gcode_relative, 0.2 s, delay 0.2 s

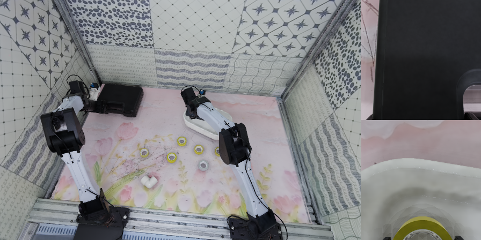R 540 -61 39, 53 -17 -83, -26 -97 3, 48. L 517 478 57, 56 -4 -83, -6 -100 2, 74. Camera -106 -6 886, 57 4 -82, 9 -100 1

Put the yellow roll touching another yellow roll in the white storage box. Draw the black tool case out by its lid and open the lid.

T1 G91 G1 X0.1 Y0.2 Z0.4 A-0.1 B0.1 C0.0 S58.3
T2 G91 G1 X0.0 Y0.0 Z0.0 A0.2 B0.1 C0.1 S71.1
